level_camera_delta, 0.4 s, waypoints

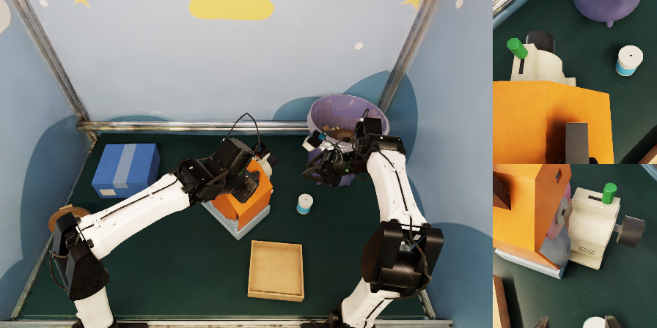R 190 631 512, -69 65 33, 43 0 90, 34. L 22 631 474, 45 70 56, 70 12 -70, 12. Camera 882, 1 76 64, 100 -2 0

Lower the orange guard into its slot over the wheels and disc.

R500500500500500500501 L484500504494501496488
